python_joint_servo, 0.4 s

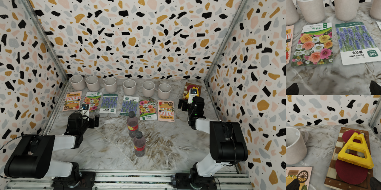R joints -1 92 37 32 3 0, 440 -321 131, 91 -6 -40, -6 -100 2, 95. L joints -2 80 14 38 1 4, 342 291 81, 88 -5 -47, -7 -100 -4, 95. Camera -138 -24 875, 63 -1 -77, 1 -100 2
right.servo_j([-0.019, 1.609, 0.643, 0.556, 0.046, -0.002])
right.gripper.move(0.095)
left.servo_j([-0.036, 1.391, 0.245, 0.657, 0.013, 0.062])
left.gripper.move(0.095)

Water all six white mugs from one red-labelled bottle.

right.servo_j([-0.069, 1.797, 1.060, 0.065, 0.073, 0.068])
left.servo_j([-0.043, 1.340, 0.207, 0.713, 0.234, 0.152])
